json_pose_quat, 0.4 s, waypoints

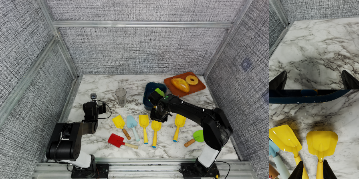R 275 -80 81, 9 10 -99, -21 -97 -12, 33. L 394 325 95, 90 14 -42, 11 -99 -11, 91. Camera -124 66 883, 63 -1 -78, -1 -100 1
{"right": {"position": [0.275, -0.080, 0.081], "rotation": [0.056, -0.992, 0.110, -0.037], "gripper": 0.033}, "left": {"position": [0.394, 0.325, 0.095], "rotation": [0.075, -0.841, -0.015, -0.535], "gripper": 0.091}}

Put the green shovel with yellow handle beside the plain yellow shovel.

{"right": {"position": [0.410, -0.103, 0.155], "rotation": [0.037, -0.989, 0.128, -0.057]}, "left": {"rotation": [0.076, -0.841, -0.015, -0.535]}}
